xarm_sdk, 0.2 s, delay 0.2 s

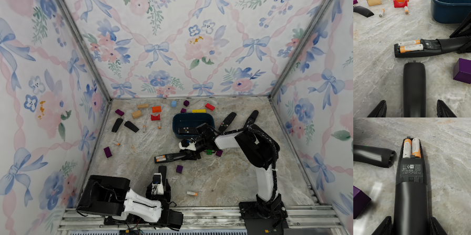R 281 42 18, -14 85 -51, 99 15 -2, 39. L 130 158 51, 91 -1 -42, -2 -100 -2, 59. Camera -118 68 882, 61 0 -80, -3 -100 -2
right.set_servo_cartesian([280.6, 41.6, 18.4, -178.2, -59.2, 97.2])
right.set_gripper_position(347)
left.set_servo_cartesian([130.0, 158.1, 50.8, -177.5, -65.2, -3.7])
left.set_gripper_position(522)

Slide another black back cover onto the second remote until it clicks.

right.set_servo_cartesian([283.8, 44.2, 18.1, -179.9, -59.9, 99.5])
right.set_gripper_position(0)
left.set_servo_cartesian([129.6, 156.9, 53.7, -179.0, -65.2, -2.5])
left.set_gripper_position(527)
